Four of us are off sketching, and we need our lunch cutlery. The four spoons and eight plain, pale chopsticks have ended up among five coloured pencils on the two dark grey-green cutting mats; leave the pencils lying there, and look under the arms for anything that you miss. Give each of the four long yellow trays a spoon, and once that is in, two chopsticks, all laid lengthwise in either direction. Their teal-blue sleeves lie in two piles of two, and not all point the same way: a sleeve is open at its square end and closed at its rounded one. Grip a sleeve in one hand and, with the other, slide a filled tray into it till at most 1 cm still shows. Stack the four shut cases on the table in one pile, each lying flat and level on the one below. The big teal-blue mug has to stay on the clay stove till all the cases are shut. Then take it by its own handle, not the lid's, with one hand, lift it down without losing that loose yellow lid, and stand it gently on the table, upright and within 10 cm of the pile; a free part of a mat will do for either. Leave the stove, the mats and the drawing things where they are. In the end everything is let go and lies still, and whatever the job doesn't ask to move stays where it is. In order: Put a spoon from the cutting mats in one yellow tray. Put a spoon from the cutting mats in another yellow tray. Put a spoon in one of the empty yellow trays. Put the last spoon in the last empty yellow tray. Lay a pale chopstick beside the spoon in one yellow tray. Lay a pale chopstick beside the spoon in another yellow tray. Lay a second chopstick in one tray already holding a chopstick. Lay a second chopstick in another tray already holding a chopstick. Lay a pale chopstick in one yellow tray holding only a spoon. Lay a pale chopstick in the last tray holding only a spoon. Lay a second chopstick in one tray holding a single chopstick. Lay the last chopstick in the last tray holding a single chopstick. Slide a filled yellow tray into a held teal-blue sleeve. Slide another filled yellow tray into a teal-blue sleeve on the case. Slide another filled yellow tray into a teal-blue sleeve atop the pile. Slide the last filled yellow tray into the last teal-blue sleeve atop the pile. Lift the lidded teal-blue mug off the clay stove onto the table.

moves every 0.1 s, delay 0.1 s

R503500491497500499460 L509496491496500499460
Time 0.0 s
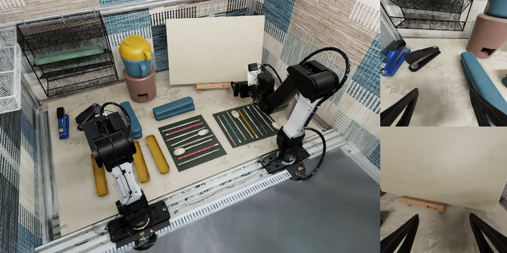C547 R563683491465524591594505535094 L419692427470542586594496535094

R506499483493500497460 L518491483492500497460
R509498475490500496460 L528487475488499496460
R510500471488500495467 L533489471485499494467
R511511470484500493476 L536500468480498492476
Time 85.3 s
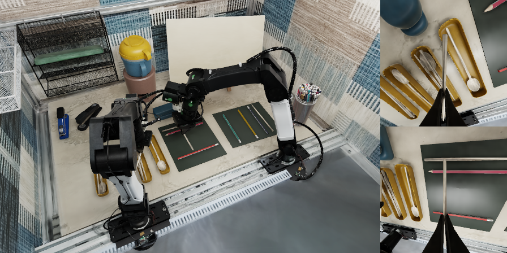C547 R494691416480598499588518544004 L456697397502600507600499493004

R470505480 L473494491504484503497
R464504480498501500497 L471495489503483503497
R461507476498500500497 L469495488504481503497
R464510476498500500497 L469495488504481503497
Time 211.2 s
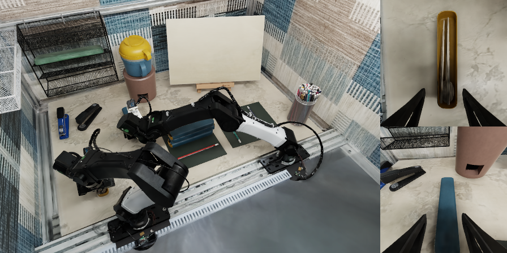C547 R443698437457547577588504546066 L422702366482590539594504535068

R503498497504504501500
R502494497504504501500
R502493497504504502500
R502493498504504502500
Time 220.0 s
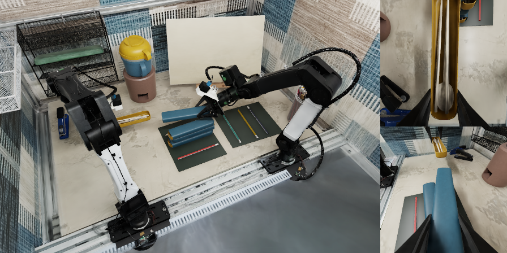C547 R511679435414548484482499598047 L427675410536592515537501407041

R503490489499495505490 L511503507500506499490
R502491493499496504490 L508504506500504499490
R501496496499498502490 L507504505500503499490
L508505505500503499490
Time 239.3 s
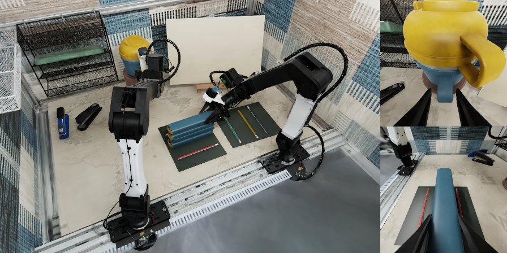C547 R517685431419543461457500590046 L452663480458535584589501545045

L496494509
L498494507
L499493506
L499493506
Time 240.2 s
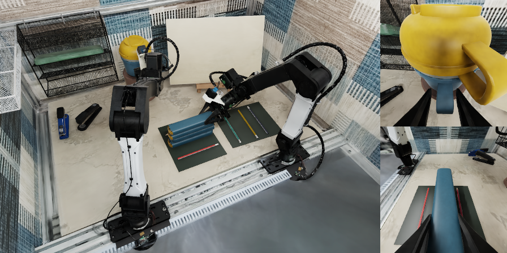C547 R517685431419543461457499590046 L452662482458533584589500545045

hold
hold
hold
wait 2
R500499500500500500521 L500498500501500500460
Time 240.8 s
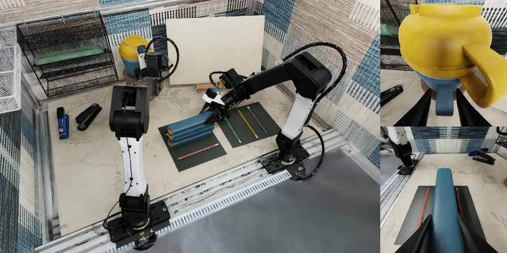C547 R517685431419543461457499590046 L452662483458533584589500545045

R500499500500500500521 L500499500501500500460
R500499500500500500519 L500499500501500500475
L499500499500500500482
L499500499500500500482
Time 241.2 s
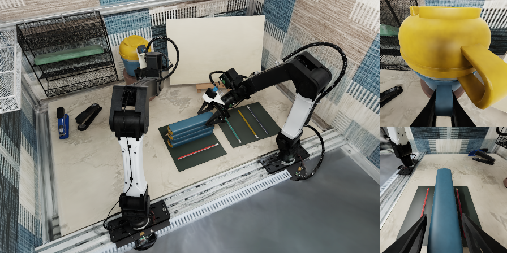C547 R517685431419543461457499590066 L452661483458533584589500545019

L500500500500500500482
R500491500 L500490500
R500482500 L500481500
R500466500 L499471495500501500490
R502453500 L499462491501503500490
R512451505 L499461479503507500490
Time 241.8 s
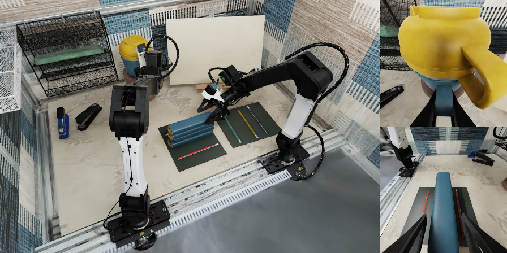C547 R516680432419543461457500590066 L452661483458535584590501544019

R522458508 L498459466504510501490
R525475506 L499460465505510501490
R528487503497498498500 L500461462507512500490
R530492502497497499500 L501461461509514500490
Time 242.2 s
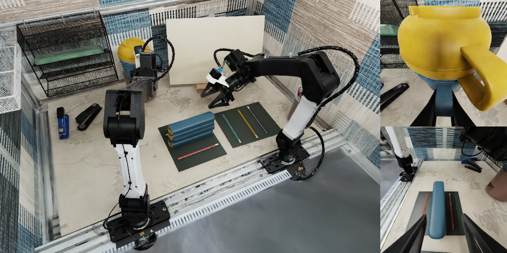C547 R521666438417543464459498591066 L450660473466540585593503536019

R528492504498497500500 L502462460510514500490
R523495504498497500500 L502462459510516500490
R518498499498496500500 L503463460511517500490
R516500497497496500500 L504464457512518500490
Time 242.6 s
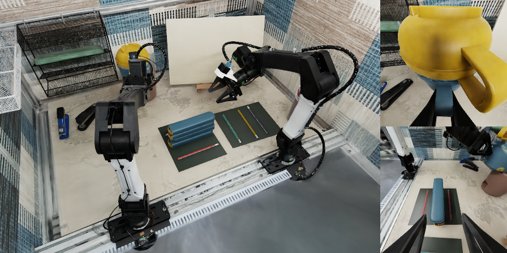C547 R528664442417543464459496591066 L448659460478542588597502524019

R512499497498497500500 L506464469512515500490
R507499496498498500500 L508466470512516500490
R504499494 L509467468512518500490
R502499494 L509466460513520500490
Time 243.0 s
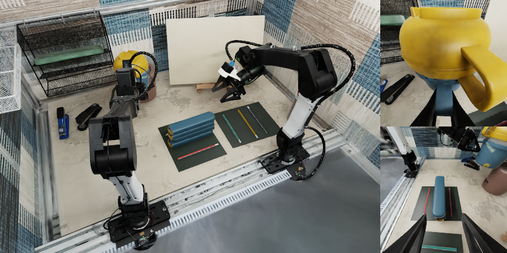C547 R531664442418544463458497591066 L447661448489544589599499512019

R502499495 L509461471514516501490
R501499496 L510457474517518502490
R501499497 L511456474520520502490
R501499498 L511456474520520502490
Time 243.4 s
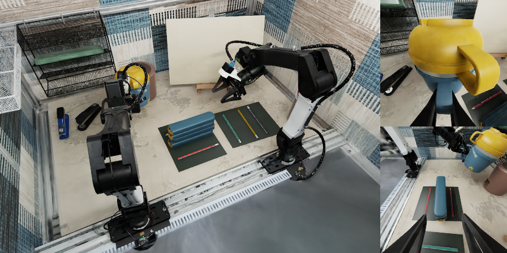C547 R531664442418543462457498590066 L446665435502548588600495501019

L510461471520521503490
L513467471519524503490
L515468477518522503490
L517475476517523504490
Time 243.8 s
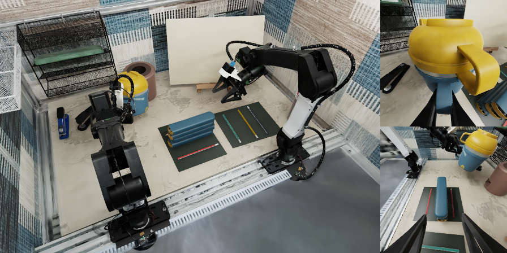C547 R531663441418543462457498590066 L443666425512545589599492490019

L519481475517526504490
L519480478517524504490
L517488479516524504490
L519494480516526504490
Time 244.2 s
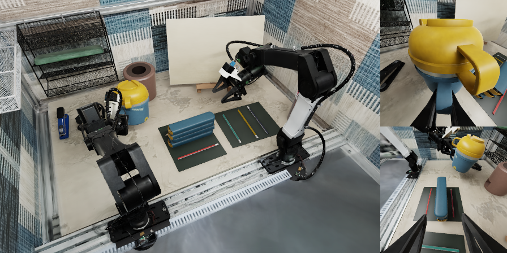C547 R531663441418543462457498590066 L443671417524543587597491478019

L519496481516526504490
L519507484514525502490
L520514486513525501490
L520512488513524500490
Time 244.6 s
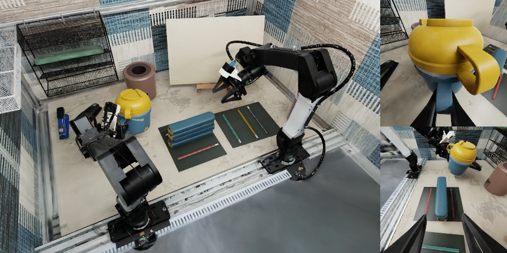C547 R531663441418543462457498590066 L443679412535541584593494464019

L519514491513523500490
L519513494515522499490
L520507496515519498490
L518503497515516497490
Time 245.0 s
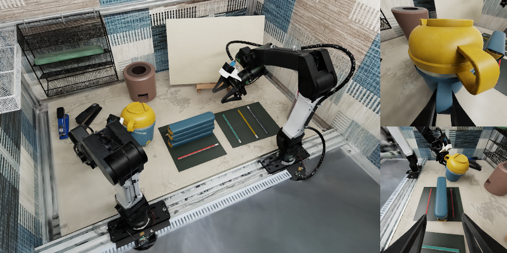C547 R531663441418543462457498590066 L444692410546542578588494452019

L516501498515513497490
L515500497511510495490
L515504496508508494490
L514507494504505494490
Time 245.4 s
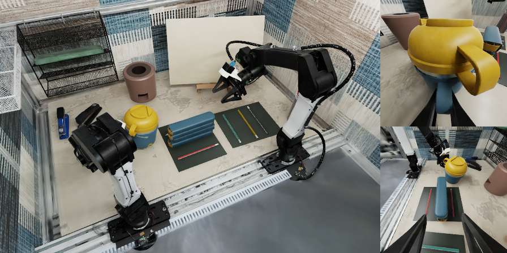C547 R531663441418543462457498590066 L445694411551536578583502445019

L513507494502504493490
L513509493500503493490
L512511493499503494490
L512513492498502494490
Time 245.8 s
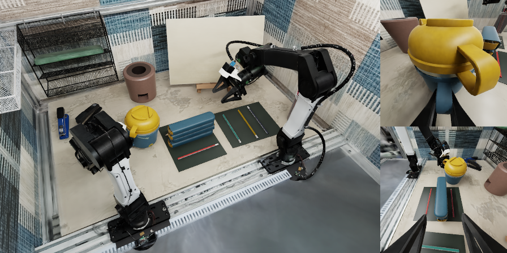C547 R531663441418543462457498590066 L445695412553531579582504443019

L511514492497502495490
L511514491495501495490
L510516491494500495490
L510518491494500495490
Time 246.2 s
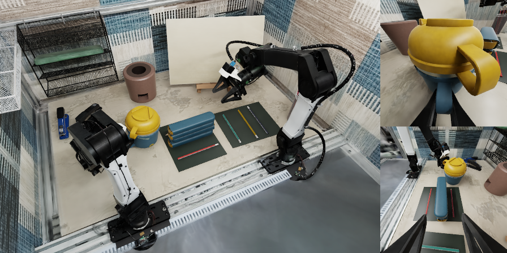C547 R531663441418543462457498590066 L446696412555528579581506442019

L510518491493500495490
L509517491492499495490
L509516490491499496490
L509515490491499497490
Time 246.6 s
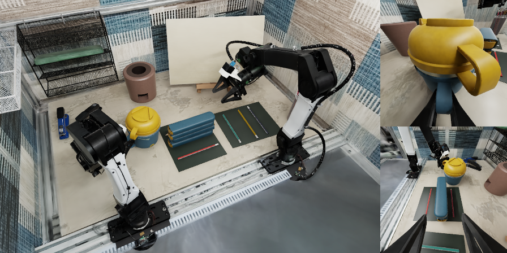C547 R531663441418543462457498590066 L446696412556526579581506441019

L509515491491499497490
L509515491491499497490
L508514491492499497490
L506514492492499497490
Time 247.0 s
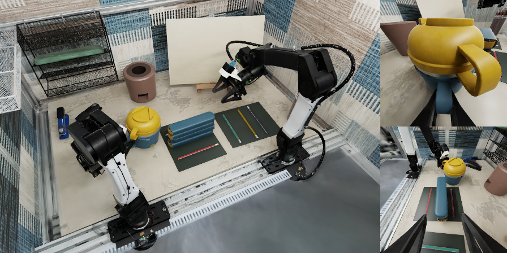C547 R531663441418543462457498590066 L447697411556526579581504441019

L505512493493499498490
L505512494493499498490
L504511494494499499490
L502509496495499499490
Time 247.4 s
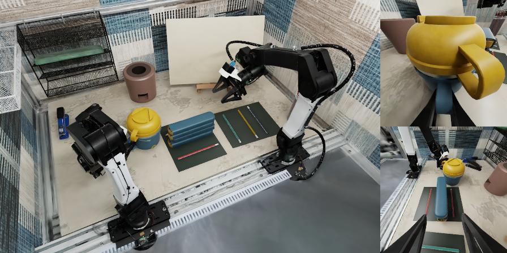C547 R531663441418543462457498590066 L448699410556528578581501441019

L501505498497499500490
L501505499497499500490
L501505499497499500490
L501505499497499500527
L501505499497499500527
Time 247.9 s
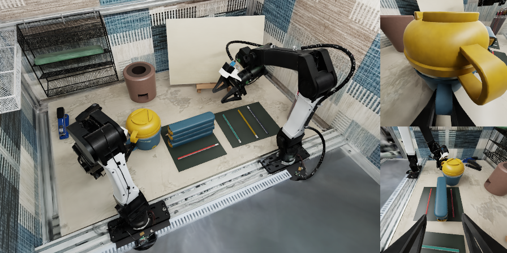C547 R531663441418543462457498590066 L447699410555529578581501442022

L501503499498499499523
L501491503503502498500
L500486505506502498500
L501486505506503498500
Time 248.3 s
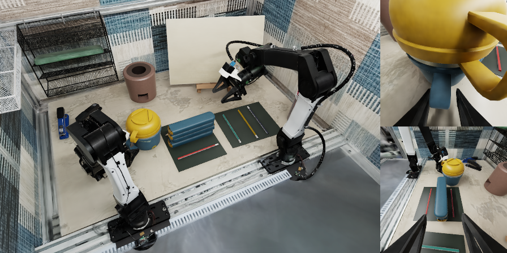C547 R531663441418543462457498590066 L448704408553536577583497444045

L500486505506502498500
L496483499506502498500
L492481491504502499500
L489480485503501499500
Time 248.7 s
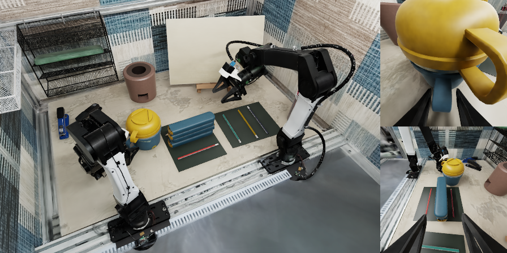C547 R531663441418543462457498590066 L447701409555532577581499442045

L489481480
L494484476
L497485475
L496483474499502498500
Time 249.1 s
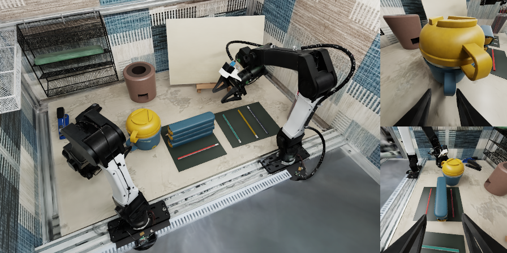C547 R531663441418543462457498590066 L441695405554531578582502443045

L497483474499502497500
L502489479498502495500
L508496484498502494500
L511499489497502495500
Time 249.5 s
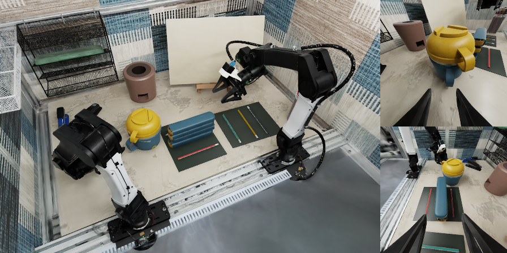C547 R531663441418543462457498590066 L437691400554531578582504442045

L507500493497501496500
L504500494498500496500
L503501495498500496500
L502501496498499497500
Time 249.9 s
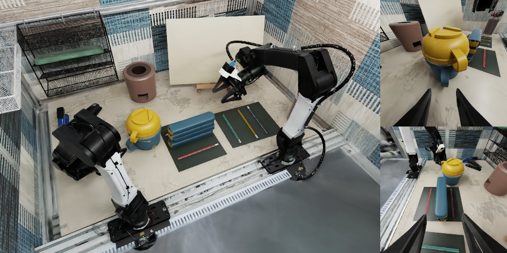C547 R531663441418543462457498590066 L439691399556530577581502441045

L501501498498499498500
hold
hold
hold
hold
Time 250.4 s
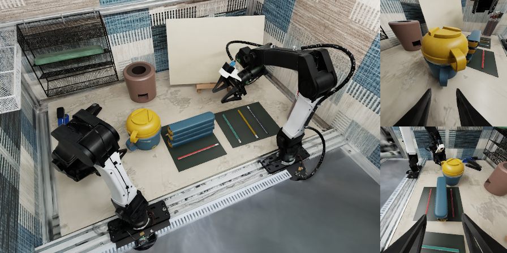C547 R531663441418543462457498590066 L440691398556530577581500441045

hold
hold
hold
hold
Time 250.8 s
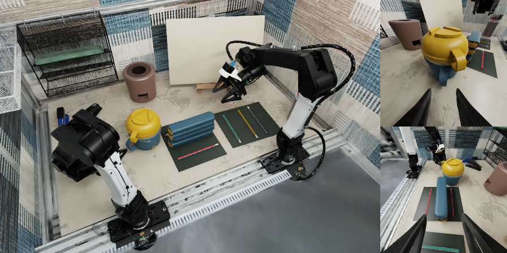C547 R531663441418543462457498590066 L440691398556530577581498442045

hold
hold
hold
hold
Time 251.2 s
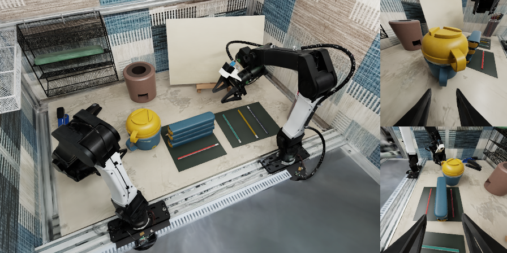C547 R531663441418543462457498590066 L440691398556530577581499442045

done
